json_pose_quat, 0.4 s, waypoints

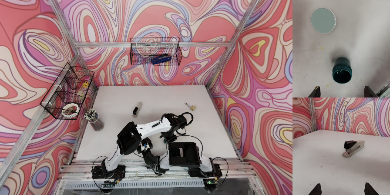R 188 103 88, 94 34 -1, 34 -94 2, 59. L 184 -77 69, 1 -2 -100, -90 -44 0, 54. Camera -124 67 892, 64 -1 -77, -1 -100 0
{"right": {"position": [0.188, 0.103, 0.088], "rotation": [0.115, -0.698, -0.131, -0.694], "gripper": 0.059}, "left": {"position": [0.184, -0.077, 0.069], "rotation": [0.004, 0.849, -0.528, 0.009], "gripper": 0.054}}

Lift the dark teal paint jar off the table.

{"right": {"rotation": [0.116, -0.699, -0.131, -0.694], "gripper": 0.060}, "left": {"position": [0.182, -0.074, 0.028], "rotation": [-0.003, 0.847, -0.532, -0.003]}}
